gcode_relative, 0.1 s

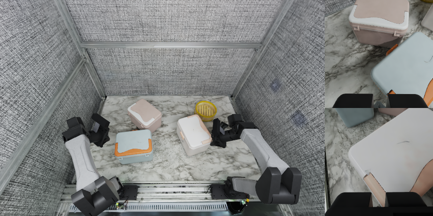R 223 -231 134, 15 64 -75, 94 -32 -9, 0. L 225 362 204, 56 -38 -73, -57 -82 -1, 0. Camera -121 66 900, 63 -1 -77, -1 -100 0

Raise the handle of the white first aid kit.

T1 G91 G1 X2.6 Y-0.4 Z0.0
T2 G91 G1 X-0.5 Y0.7 Z-11.0 A-0.1 B0.1 C0.1 S0.0
